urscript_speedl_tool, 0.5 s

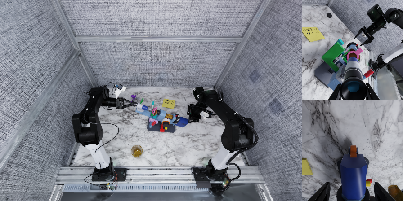R 260 741 451, -25 97 1, -9 -1 -100, 61. L -128 629 486, 96 25 9, 24 -70 -68, 34. Camera 878, 0 78 63, 100 0 0

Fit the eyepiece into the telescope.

speedl(in_tool([0.000, 0.000, 0.000, 0.00, 0.00, 0.00]), a=5) # right
rq_move(90) # right
speedl(in_tool([0.000, 0.000, 0.000, 0.01, 0.00, 0.00]), a=5) # left
rq_move(172) # left
